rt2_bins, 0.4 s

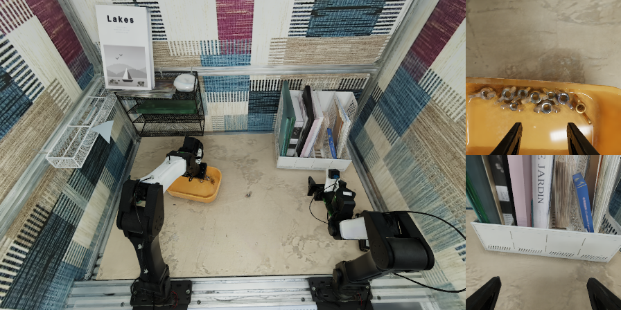R 377 -316 110, 97 -2 -22, -1 -100 3, 89. L 445 207 76, 39 -8 -92, -20 -98 0, 49. Camera -106 52 891, 62 0 -78, -2 -100 -1

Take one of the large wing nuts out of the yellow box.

0 128 128 128 128 128 128 0 128 128 127 128 128 128 113
